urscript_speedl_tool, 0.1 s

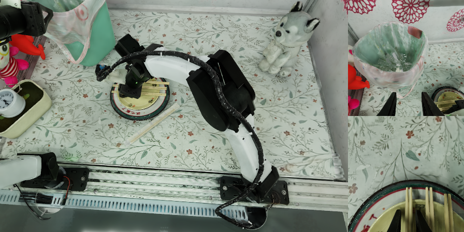R -182 667 408, -55 84 3, 7 1 100, 18. L -338 394 474, 17 52 84, 98 -1 -19, 36. Camera 717, -1 90 43, 100 1 0

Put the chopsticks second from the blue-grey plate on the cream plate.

speedl(in_tool([0.011, 0.000, -0.007, 0.00, 0.00, 0.00]), a=5) # right
rq_move(192) # right
speedl(in_tool([-0.158, 0.088, -0.078, -0.15, 0.29, 0.08]), a=5) # left
rq_move(154) # left
